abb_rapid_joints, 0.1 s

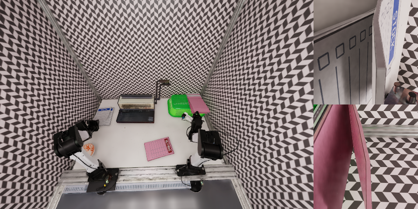R joints -13 89 21 64 10 -90, 384 -425 164, 92 -40 -7, 7 -1 100, 2. L joints 30 104 39 33 29 -77, 412 453 63, 88 -5 -46, 47 4 88, 2. Camera -126 -61 883, 65 -3 -76, -5 -100 0
T_ROB_R: MoveAbsJ [-13.1,88.8,20.9,64.5,10.2,-90.2], vmax, fine, tool0;
T_ROB_R: g_MoveTo 2.2;
T_ROB_L: MoveAbsJ [30.4,103.5,39.4,32.8,29.5,-77.0], vmax, fine, tool0;
T_ROB_L: g_MoveTo 2.5;

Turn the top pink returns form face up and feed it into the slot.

T_ROB_R: MoveAbsJ [-13.2,88.8,21.0,65.0,10.7,-90.0], vmax, fine, tool0;
T_ROB_R: g_MoveTo 0.0;
T_ROB_L: MoveAbsJ [29.7,106.7,36.6,35.9,31.8,-75.2], vmax, fine, tool0;
T_ROB_L: g_MoveTo 0.0;
